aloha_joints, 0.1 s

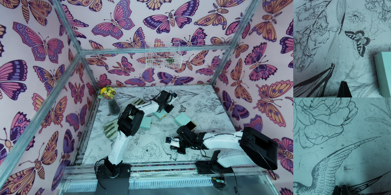R joints 51 76 20 -3 -17 -25, 127 -71 20, 8 56 -82, 99 -16 -2, 8. L joints -41 129 96 -14 9 11, 428 -103 81, 40 -56 -72, -82 -57 -1, 0. Camera -148 90 872, 65 0 -76, -3 -100 -2
[-0.708, 2.250, 1.681, -0.247, 0.165, 0.184, 0.00, 0.886, 1.321, 0.347, -0.060, -0.291, -0.442, 0.08]

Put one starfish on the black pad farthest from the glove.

[-0.708, 2.250, 1.681, -0.247, 0.165, 0.184, 0.00, 0.885, 1.299, 0.370, -0.034, -0.323, -0.445, 0.03]
